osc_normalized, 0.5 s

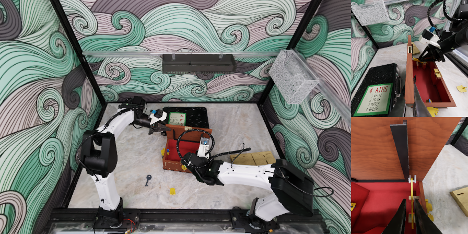R 279 -83 124, 87 -10 -48, -13 -99 -2, 17. L 354 78 219, -9 -94 -33, -98 14 -15, 12. Camera -139 40 871, 65 1 -76, 0 -100 0

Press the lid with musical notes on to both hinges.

[-0.053, 0.008, 0.024, -0.007, 0.003, -0.009, 0.61, 0.104, -0.014, 0.005, 0.036, 0.242, -0.001, 1.00]
